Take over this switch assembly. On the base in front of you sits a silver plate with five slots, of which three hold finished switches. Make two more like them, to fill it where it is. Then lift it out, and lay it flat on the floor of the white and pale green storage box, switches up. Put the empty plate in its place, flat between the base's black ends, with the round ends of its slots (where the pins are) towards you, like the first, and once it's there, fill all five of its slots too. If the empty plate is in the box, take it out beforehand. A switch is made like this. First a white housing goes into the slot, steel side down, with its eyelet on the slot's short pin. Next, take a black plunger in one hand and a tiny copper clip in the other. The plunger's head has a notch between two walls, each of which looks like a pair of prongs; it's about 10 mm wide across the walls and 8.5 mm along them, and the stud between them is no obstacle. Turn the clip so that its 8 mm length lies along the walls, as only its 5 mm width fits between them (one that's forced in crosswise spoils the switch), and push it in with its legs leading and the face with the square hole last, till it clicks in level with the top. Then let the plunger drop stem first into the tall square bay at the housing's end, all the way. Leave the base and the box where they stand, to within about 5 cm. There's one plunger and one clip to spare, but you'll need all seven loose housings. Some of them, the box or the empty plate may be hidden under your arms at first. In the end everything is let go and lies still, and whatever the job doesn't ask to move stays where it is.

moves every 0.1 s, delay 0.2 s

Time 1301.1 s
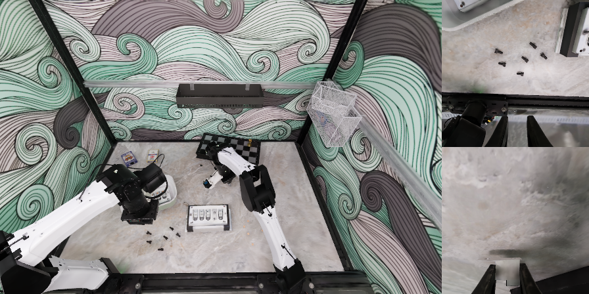C546 R509710387522597514450499587024 L437667318498600503600502506020

hold
R499501502
R499502503
R499504502
R499505501
R499505501
R500503501
R499501502501500500514
R500501501501500500513
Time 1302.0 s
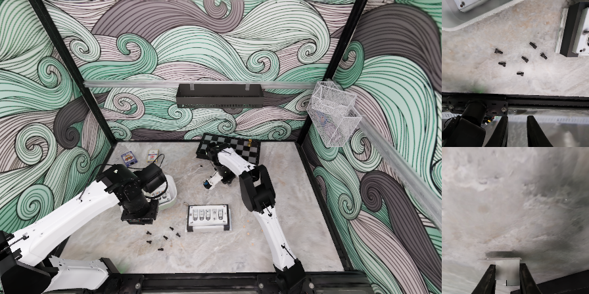C546 R509711387522597514450499587025 L437667318498600503600502506020

R500501501501500500511
hold
R499499502
R499498502
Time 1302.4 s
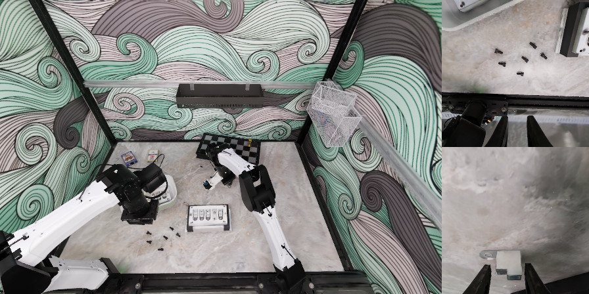C546 R510712387522597514450499587036 L437667318498600503600502506020

R500494499499500500500
R501490498
R498488491495500502500
R494487485492500504500
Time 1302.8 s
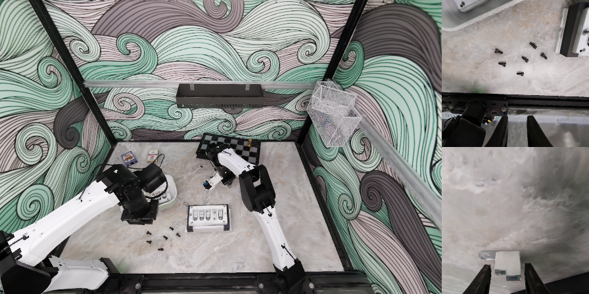C546 R510711387522597514450499587036 L437667318498600503600502506020

R497479495493500509489
R500473507496500512489
R502481510495500515491
R504495506492501515500
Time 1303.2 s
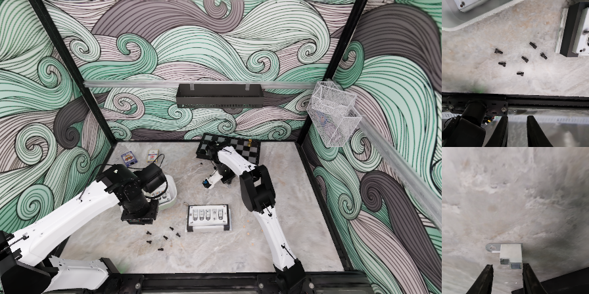C546 R508704388514598511450497587025 L437667318498600503600502506020

R502509498488500514500
R497514494489499511500
R495512492491498508500
R495506493494499505500
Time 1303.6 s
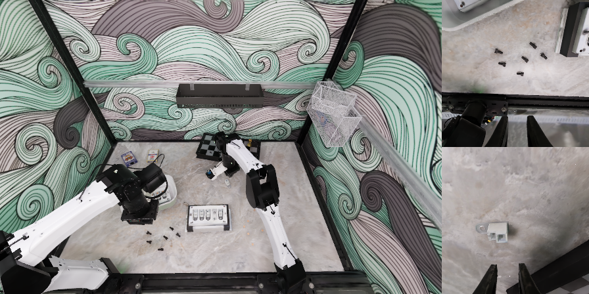C546 R510703391504600506452497588023 L437667318498600503600502506020

R496504495496499503500
R498504496497500502500
R499504497497500502500
R499503497497500501500
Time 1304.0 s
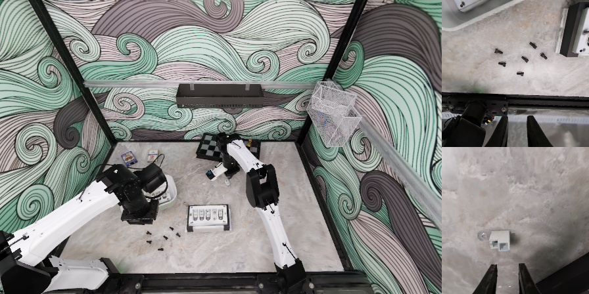C546 R509704390501600503451498587023 L437667318498600503600502506020

R500503498
R501502499
hold
hold
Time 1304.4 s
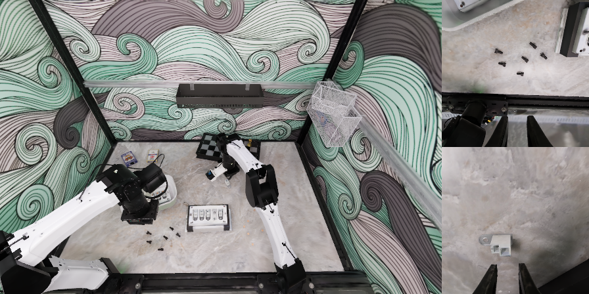C546 R508705389500600501450499587023 L437667318498600503600502506020

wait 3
R498500499500498500500
R496501497500497500500
R494502495500495500500
R491503494500494500500
